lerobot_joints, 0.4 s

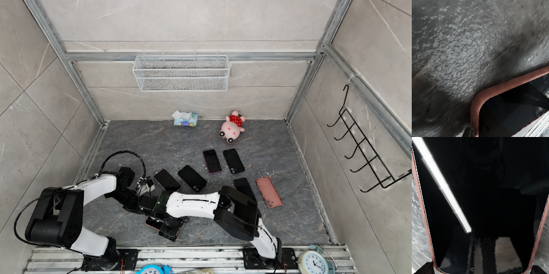R joints 73 120 88 -60 0 5, 112 61 26, -2 -3 -100, 92 -39 0, 72. L joints -7 88 40 -51 32 17, 174 195 23, -21 -51 -83, -30 -78 55, 10. Camera -117 -57 888, 64 -1 -77, -1 -100 0
{"right_j1.pos": 73.5, "right_j2.pos": 119.8, "right_j3.pos": 87.5, "right_j4.pos": -60.1, "right_j5.pos": 0.0, "right_j6.pos": 5.4, "right_grip.pos": 79, "left_j1.pos": -6.9, "left_j2.pos": 88.1, "left_j3.pos": 40.1, "left_j4.pos": -51.4, "left_j5.pos": 32.4, "left_j6.pos": 17.5, "left_grip.pos": 11}

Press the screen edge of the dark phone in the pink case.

{"right_j1.pos": 73.4, "right_j2.pos": 119.4, "right_j3.pos": 87.2, "right_j4.pos": -59.3, "right_j5.pos": 0.0, "right_j6.pos": 5.4, "right_grip.pos": 79, "left_j1.pos": -6.9, "left_j2.pos": 88.1, "left_j3.pos": 40.1, "left_j4.pos": -51.4, "left_j5.pos": 32.4, "left_j6.pos": 17.5, "left_grip.pos": 10}
